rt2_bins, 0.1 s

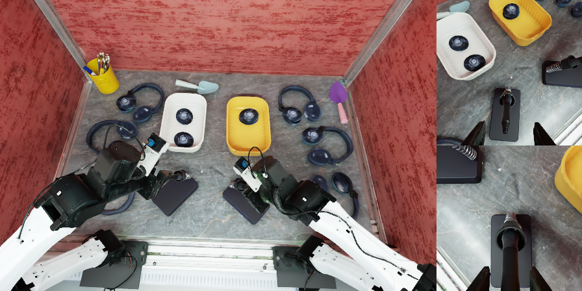R 182 -114 158, 31 38 -87, 76 -65 -1, 34. L 198 133 267, 53 -43 -73, -60 -80 4, 45. Camera -26 -18 901, 43 0 -90, 3 -100 1

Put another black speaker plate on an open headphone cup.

0 128 128 128 128 128 128 160 147 122 119 129 136 138 82
